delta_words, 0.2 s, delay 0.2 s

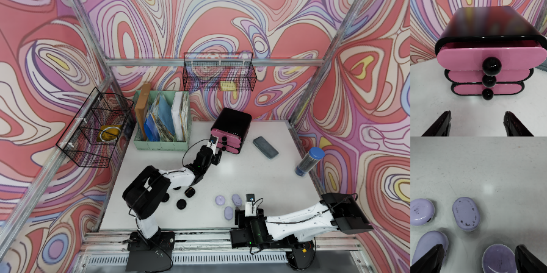R 183 807 239, -2 67 74, 100 0 3, 72. L 49 728 529, 39 33 86, 91 2 -42, 54. Camera 881, 0 77 64, 100 0 0

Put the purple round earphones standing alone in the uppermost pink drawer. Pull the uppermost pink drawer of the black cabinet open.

R right 25 down 9 near 22 tipnear 4 open 1 L right 25 up 6 away 15 tipaway 6 tipright 5 close 1
